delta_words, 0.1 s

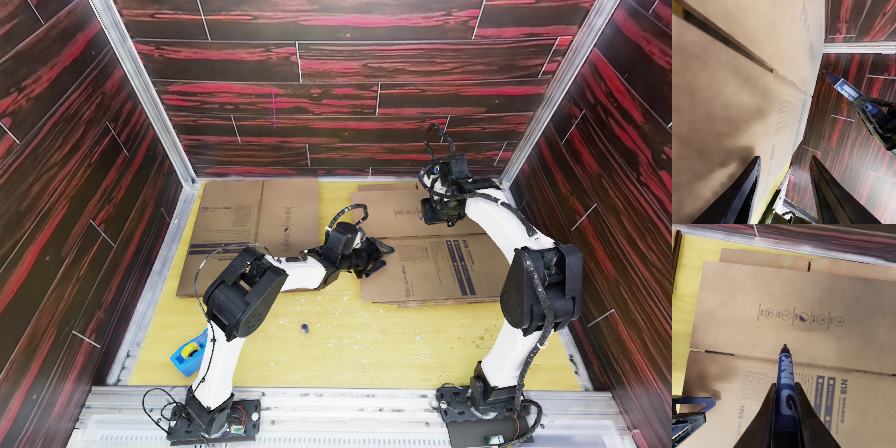R 260 716 578, -8 88 46, 99 0 17, 18. L 135 789 490, 84 43 33, 38 -90 20, 51. Camera 874, 0 79 61, 100 1 0

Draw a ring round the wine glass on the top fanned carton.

R left 8 down 2 away 19 tipaway 1 close 18 L left 4 down 19 near 4 tipaway 1 tipleft 2 close 1
